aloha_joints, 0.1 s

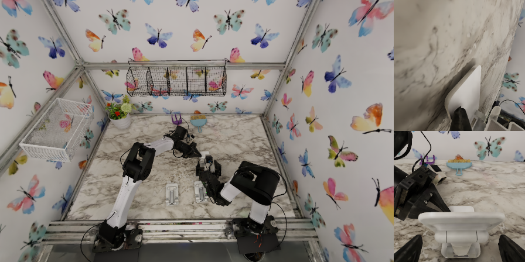R joints 51 102 21 57 47 18, 308 -122 74, 96 0 -28, 0 -100 0, 86. L joints -32 145 108 -27 50 -35, 395 -90 19, -16 -79 -59, -9 -58 81, 0. Camera -127 -23 875, 64 -6 -77, -9 -100 0
[-0.562, 2.532, 1.888, -0.463, 0.868, -0.616, 0.00, 0.891, 1.783, 0.366, 0.987, 0.829, 0.319, 0.92]

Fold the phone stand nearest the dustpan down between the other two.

[-0.562, 2.560, 1.878, -0.497, 0.804, -0.619, 0.00, 0.892, 1.783, 0.368, 0.979, 0.824, 0.320, 0.93]
